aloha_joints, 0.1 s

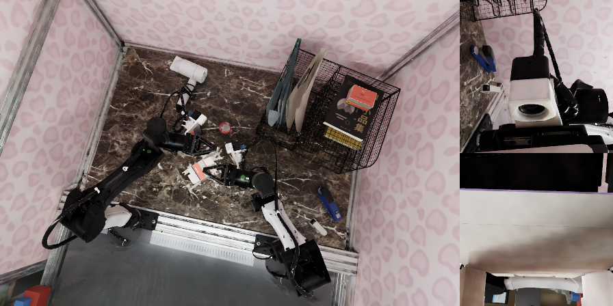R joints 34 85 36 57 -57 95, 225 17 254, -2 100 6, 2 6 -100, 82. L joints -22 88 53 24 67 -73, 300 16 261, 1 -100 -8, -11 -8 99, 96. Camera 159 -73 1068, 17 4 -98, 20 -98 0
[-0.382, 1.535, 0.926, 0.422, 1.168, -1.276, 1.00, 0.593, 1.480, 0.625, 0.999, -0.993, 1.656, 0.85]

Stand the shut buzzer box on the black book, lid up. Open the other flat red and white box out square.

[-0.359, 1.527, 0.913, 0.427, 1.179, -1.295, 1.00, 0.587, 1.475, 0.620, 1.005, -0.988, 1.637, 0.74]
